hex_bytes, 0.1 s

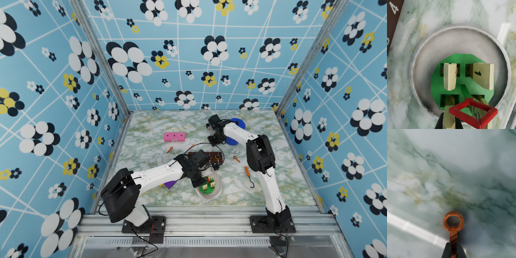R 127 866 571, -13 97 20, 89 2 46, 6. L 38 799 307, 35 93 11, 31 0 -95, 8. Camera 884, 0 78 62, 100 1 0

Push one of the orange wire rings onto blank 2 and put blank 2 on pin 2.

87A78E7E287687E8F1FFF83B7E47357BF86672DFFF
